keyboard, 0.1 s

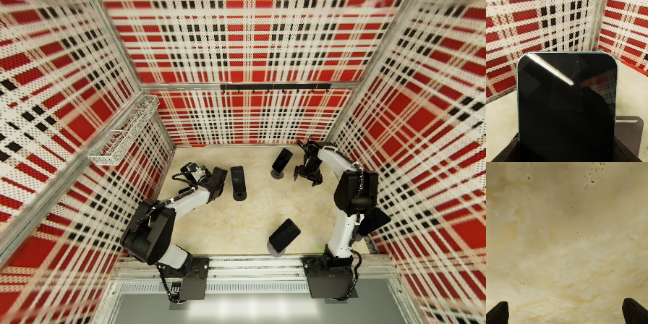R 338 703 434, -3 100 -9, 93 -1 -37, 93. L -251 634 422, -74 32 60, 63 -1 78, 71. Camera 799, 0 77 63, 100 0 0

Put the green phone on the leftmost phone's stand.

L> d5 r3 w16 i1 j1 x40
